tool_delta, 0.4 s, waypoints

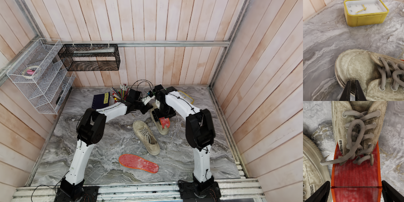R 74 772 508, -1 100 7, 94 -2 33, 83. L 0 812 635, 70 60 39, 52 -4 -85, 9. Camera 869, 0 76 64, 100 0 0

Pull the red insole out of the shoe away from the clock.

R499499508500499500501 L498499499500500500499
